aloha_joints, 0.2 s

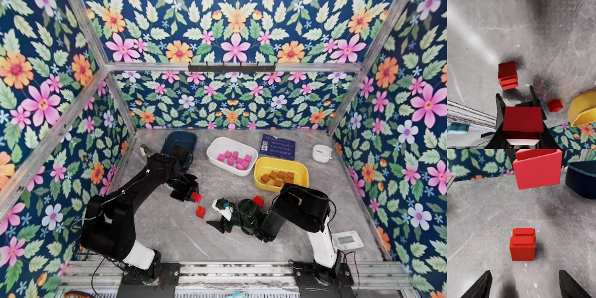R joints 58 118 33 66 -13 -5, 212 93 36, 30 90 -33, 95 -32 -1, 72. L joints -16 85 63 -61 22 -81, 247 164 123, 0 -39 -92, 89 -43 18, 31. Camera -152 50 875, 65 0 -76, 0 -100 0
[-0.281, 1.479, 1.104, -1.056, 0.390, -1.416, 0.32, 1.010, 2.065, 0.583, 1.159, -0.229, -0.083, 0.75]

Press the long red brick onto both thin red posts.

[-0.260, 1.534, 1.116, -1.133, 0.374, -1.495, 0.00, 1.014, 2.079, 0.575, 1.186, -0.222, -0.075, 0.76]
